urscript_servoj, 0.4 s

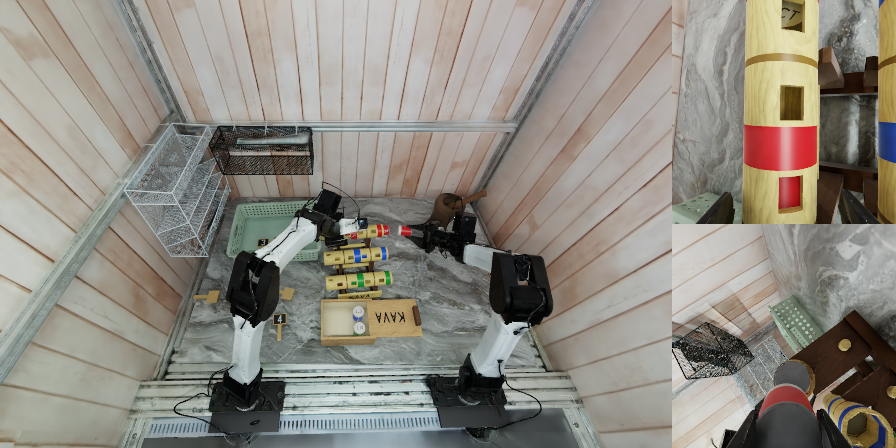R joints -5 110 62 14 -57 92, 469 -208 141, 53 79 -30, -58 9 -81, 34. L joints -27 120 103 -38 11 58, 463 25 144, 41 -42 -81, -91 -10 -41, 62. Camera -118 62 904, 63 -1 -77, -2 -100 0
servoj([-0.0934, 1.9145, 1.0906, 0.2373, -0.9895, 1.6112]) # right
rq_move(161) # right
servoj([-0.4768, 2.0906, 1.8023, -0.6683, 0.1892, 1.0195]) # left
rq_move(85) # left

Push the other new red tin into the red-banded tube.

rq_move(192) # right
servoj([-0.4819, 2.1483, 1.8295, -0.6418, 0.1818, 1.0188]) # left
